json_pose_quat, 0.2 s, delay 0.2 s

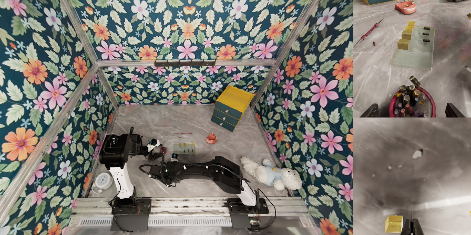R 158 90 28, 34 -5 -94, -17 -98 -2, 3. L 316 168 29, 18 -92 -35, -98 -20 1, 69. Camera -113 62 906, 63 0 -78, 0 -100 -1
{"right": {"position": [0.158, 0.090, 0.028], "rotation": [0.008, 0.981, -0.087, 0.175], "gripper": 0.003}, "left": {"position": [0.316, 0.168, 0.029], "rotation": [0.365, 0.636, -0.518, 0.440], "gripper": 0.069}}

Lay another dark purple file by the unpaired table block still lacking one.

{"right": {"position": [0.156, 0.088, 0.015], "rotation": [0.020, 0.981, -0.085, 0.171], "gripper": 0.000}, "left": {"position": [0.317, 0.168, 0.028], "rotation": [0.360, 0.638, -0.519, 0.441], "gripper": 0.070}}
